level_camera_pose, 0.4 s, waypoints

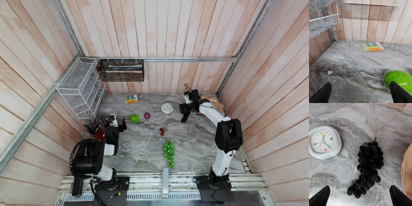R 243 784 599, -11 85 52, 98 0 21, 94. L -279 790 495, -10 20 97, 99 -4 11, 94. Camera 909, 0 77 64, 100 1 0
R561696400489585552598500521094 L430698374490520597599496511094

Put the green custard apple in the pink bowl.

R518698393472580552587499548094
